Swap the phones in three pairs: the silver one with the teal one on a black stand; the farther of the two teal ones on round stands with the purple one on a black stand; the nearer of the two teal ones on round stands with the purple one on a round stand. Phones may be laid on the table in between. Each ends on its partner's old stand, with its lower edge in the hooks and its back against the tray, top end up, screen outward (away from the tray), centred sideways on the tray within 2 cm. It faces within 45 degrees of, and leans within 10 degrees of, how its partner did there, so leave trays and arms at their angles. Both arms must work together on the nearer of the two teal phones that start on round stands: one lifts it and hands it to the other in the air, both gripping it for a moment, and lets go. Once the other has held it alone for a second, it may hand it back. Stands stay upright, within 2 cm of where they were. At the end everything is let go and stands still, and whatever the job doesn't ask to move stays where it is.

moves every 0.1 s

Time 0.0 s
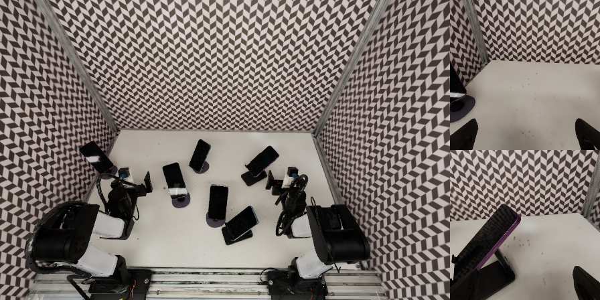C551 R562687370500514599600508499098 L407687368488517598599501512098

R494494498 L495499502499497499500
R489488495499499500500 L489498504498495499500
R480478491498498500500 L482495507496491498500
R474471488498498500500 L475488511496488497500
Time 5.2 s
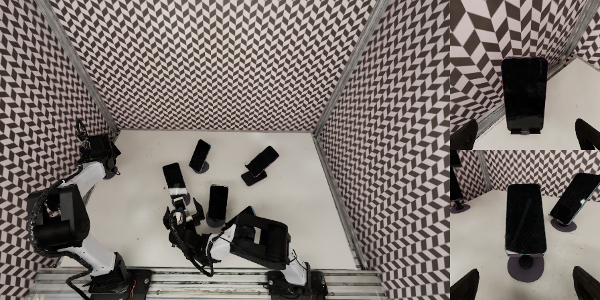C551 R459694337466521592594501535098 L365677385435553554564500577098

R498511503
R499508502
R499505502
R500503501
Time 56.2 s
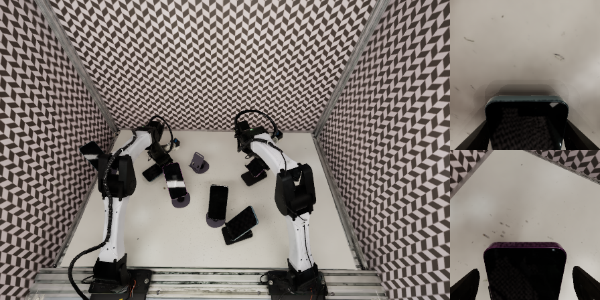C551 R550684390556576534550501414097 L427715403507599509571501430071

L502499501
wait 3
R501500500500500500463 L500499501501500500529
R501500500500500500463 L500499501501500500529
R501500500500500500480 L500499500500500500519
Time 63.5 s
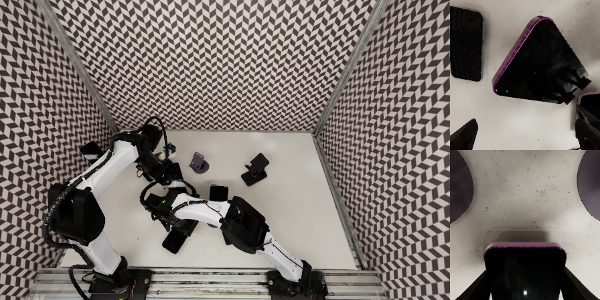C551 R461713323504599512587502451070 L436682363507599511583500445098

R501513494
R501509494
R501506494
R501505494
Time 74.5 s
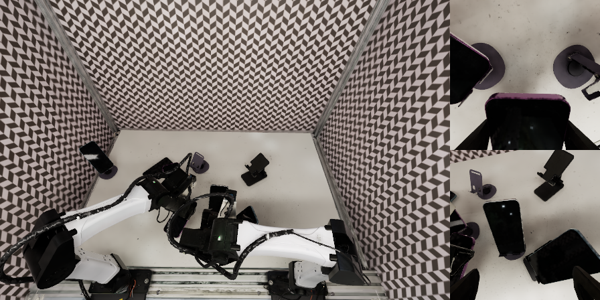C551 R503667316509567573598508481098 L463692337519595525589493455071

L521432556522502478490
L526434561523502478490
L524447546519502483490
L526449549519502483490
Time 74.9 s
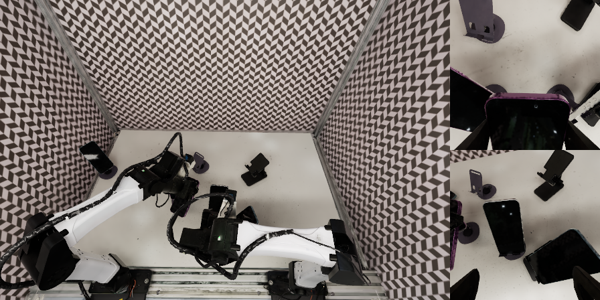C551 R503667316509567573598508481098 L466680350532587538588487455071

L527458548517502485490
L528460554517501485490
L530458555519501486490
L525461542517501488490
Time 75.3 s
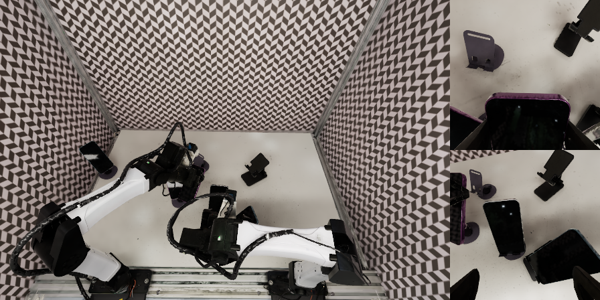C551 R503667316509567573598508481098 L473675363540579546587483454071

L524463544517501489490
L523465547517501489490
L524466556518501490490
L520468545517501491490
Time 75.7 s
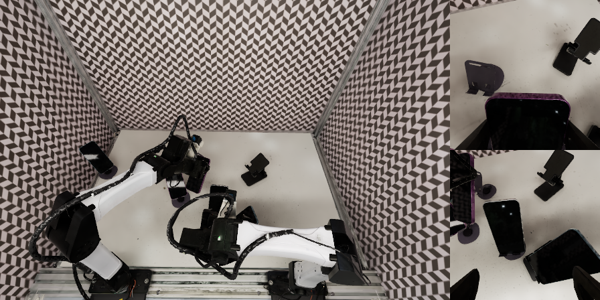C551 R503667316509567573598508481098 L477674373543574551586482453071

L514468545518503492490
L508468548520504493490
L506468558523505494490
L507469547521504495490
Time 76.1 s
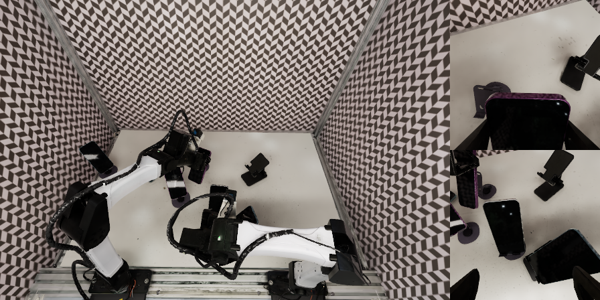C551 R503667316509567573598508481098 L477675384544569557586485451071

L505470542520506496490
L503469537520507497490
L501470538520507497490
L498472537519506497490
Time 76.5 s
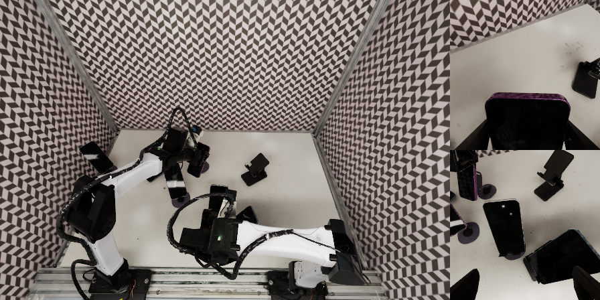C551 R503667316509567573598508481098 L475677392546566560584491446071

L501471533518506497490
L506468526516506496490
L507467523516505496490
L506467521515505496490
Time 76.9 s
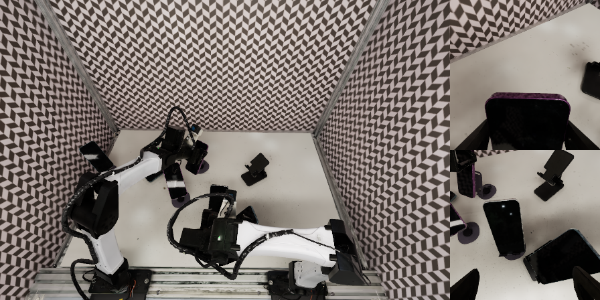C551 R503667316509567573598508481098 L474678396547564561582495443071

L504470522515504496490
L503472522514504497490
L502473522514503497490
L503473522513504497490
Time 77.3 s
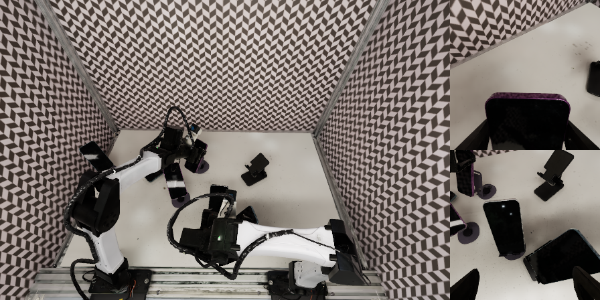C551 R503667316509567573598508481098 L472679398547563562581497441071

L504470520513503496490
L506469518512503496490
L507468516512502495490
L508468515512502495490
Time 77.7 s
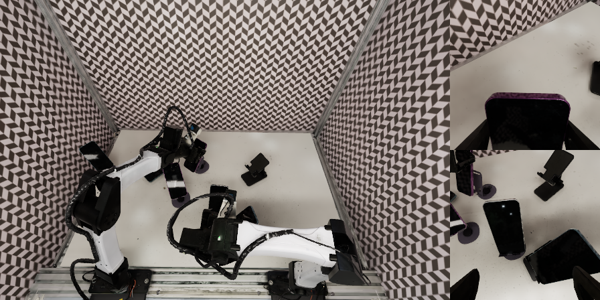C551 R503667316509567573598508481098 L472679399547562562580498441071

L508468515512502495490
L507469514511502495490
L506472513510502496490
L504479510508501497490
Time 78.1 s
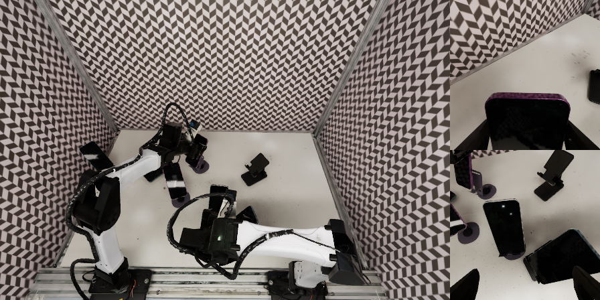C551 R503667316509567573598508481098 L473674402550556566579500439071

L502489505505500498490
L500496502
hold
L499502498
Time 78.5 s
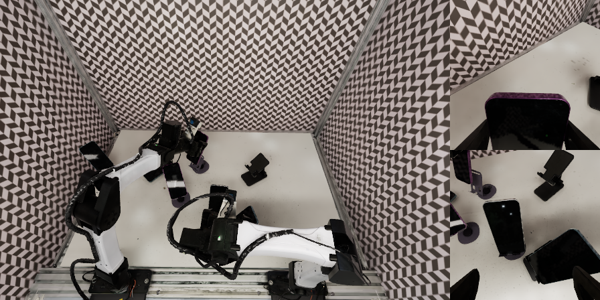C551 R503667316509567573598508481098 L474671403551553568579501439071

L499502498
L499502498
L499502498
L499502498
L499502498
L499502498
L499502498
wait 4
L501505501
L502511503499500501490
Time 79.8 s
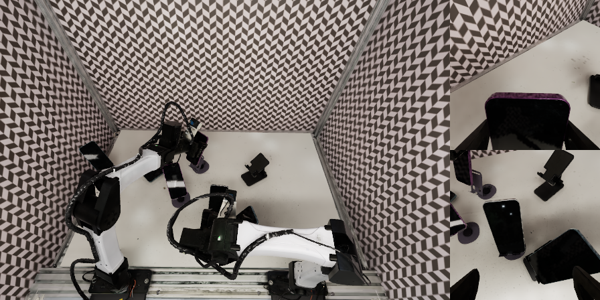C551 R503667316509567573598508481098 L474673403551554567579501439071

L503518505
L504523507
L505529507
L504527505
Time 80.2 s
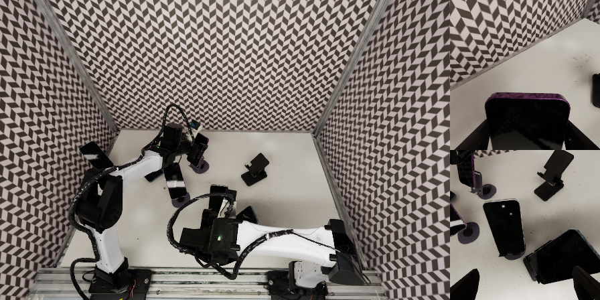C551 R503667316509567573598508481098 L474677404551554567579501439071

L504523505
L503517505
L504515506
L504518505499500500490
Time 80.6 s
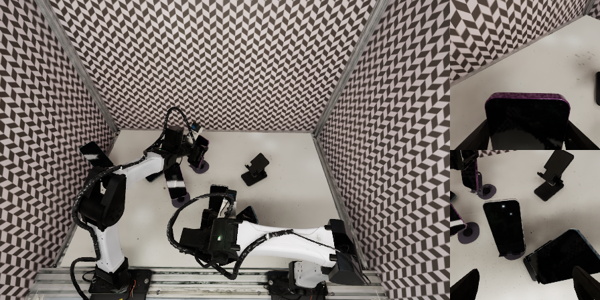C551 R503667316509567573598508481098 L474680404551554567579501439071

L503517504
L502517503
L502517502
L502518501
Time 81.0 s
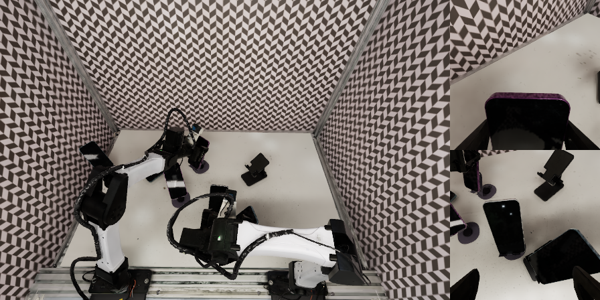C551 R503667316509567573598508481098 L474681405551554567579501439071

L503517501
L503515502
L503511502
L503510502
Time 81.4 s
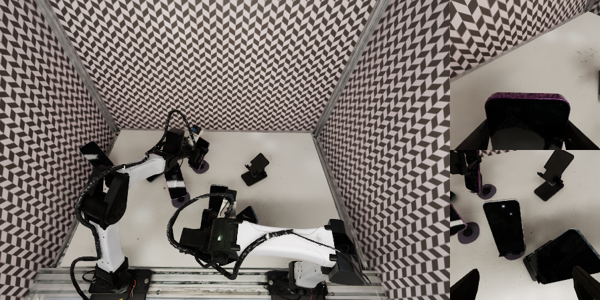C551 R503667316509567573598508481098 L474683404551554567579501439071

L503510502
L503510502
L502510501
L501506501
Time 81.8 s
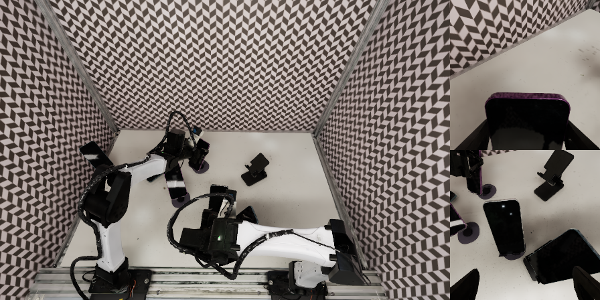C551 R503667316509567573598508481098 L474686405551555566579500439071

hold
L500498501
hold
hold
